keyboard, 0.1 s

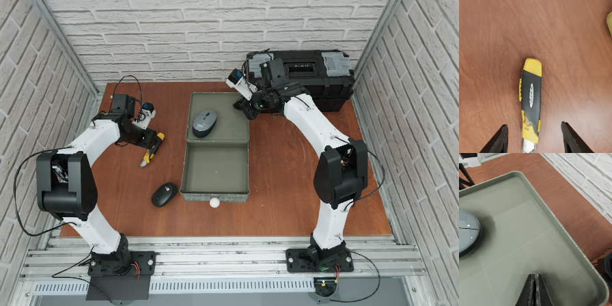R 16 686 590, -65 65 39, 51 -1 86, 0. L -309 817 545, 14 91 39, 94 0 -33, 53. Camera 908, -1 86 51, 100 2 0

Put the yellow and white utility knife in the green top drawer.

L> x1
